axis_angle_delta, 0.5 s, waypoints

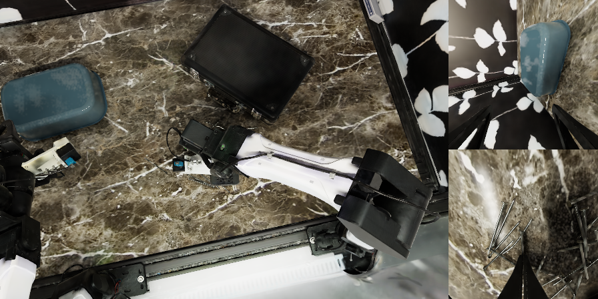R 221 -23 17, 0 12 -99, 99 -15 -1, 2. L 341 370 155, 89 10 -45, -44 -4 -90, 92. Camera 126 -9 747, 19 -5 -98, -20 -98 1

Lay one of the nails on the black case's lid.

right position: 5.6 -2.5 8.0; rotation: 0.07 -0.09 -0.99 9.9; gripper: 0.0
left position: 0.0 0.0 0.0; rotation: 0.63 -0.54 0.56 0.1; gripper: 9.2
